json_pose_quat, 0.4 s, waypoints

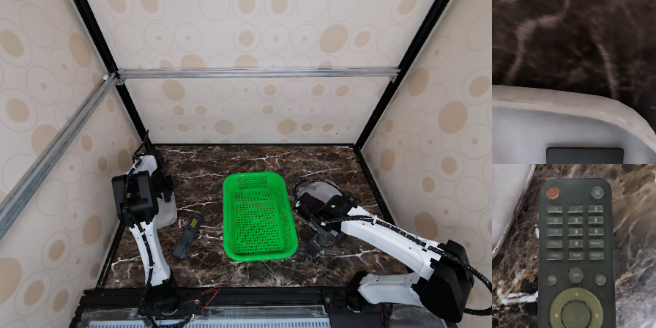R 209 -245 152, 38 -43 -82, -76 -64 -1, 73. L 422 414 20, 2 0 -100, 35 -94 0, 39. Camera -129 65 881, 65 -1 -76, -1 -100 1
{"right": {"position": [0.209, -0.245, 0.152], "rotation": [0.120, 0.865, -0.404, 0.273], "gripper": 0.073}, "left": {"position": [0.422, 0.414, 0.020], "rotation": [0.000, 0.984, 0.180, 0.011], "gripper": 0.039}}

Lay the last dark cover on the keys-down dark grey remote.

{"left": {"position": [0.415, 0.412, 0.013], "rotation": [-0.001, 0.984, 0.176, -0.003], "gripper": 0.040}}
